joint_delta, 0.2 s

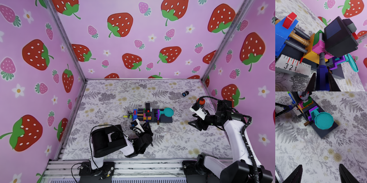R joints -18 61 52 -63 -39 -63, 231 -272 182, 42 52 -74, 77 -63 -1, 63. L joints -70 109 29 57 -52 -64, 253 2 79, 94 -26 -24, -2 -71 71, 19. Camera -123 66 883, 64 0 -77, -1 -100 0

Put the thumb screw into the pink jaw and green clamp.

R500500500500500500501 L516511515506509511481
